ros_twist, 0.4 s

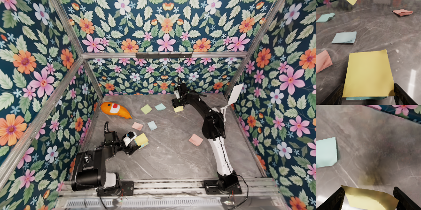R 566 -102 81, 46 16 -88, 33 -94 0, 75. L 259 205 50, 43 -77 -47, -87 -49 1, 75. Camera -122 62 893, 64 0 -77, -1 -100 -1

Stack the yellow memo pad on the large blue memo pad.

right_twist: {linear: {x: 0.000, y: -0.002, z: -0.003}, angular: {x: 0.00, y: 0.01, z: 0.00}}
right_gripper: {position: 0.072}
left_twist: {linear: {x: 0.000, y: 0.000, z: 0.000}, angular: {x: 0.00, y: 0.00, z: 0.00}}
left_gripper: {position: 0.072}
